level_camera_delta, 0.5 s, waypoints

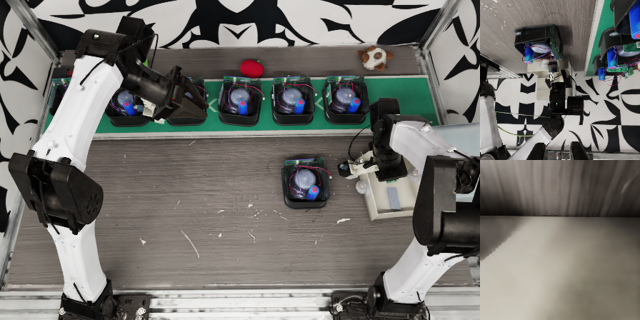R 360 858 348, 34 94 2, -10 1 100, 17. L -97 641 402, 78 62 -11, 13 1 99, 17. Camera 881, -2 91 41, 100 2 0

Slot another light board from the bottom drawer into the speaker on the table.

R495486501501500500483 L510497494500503499501
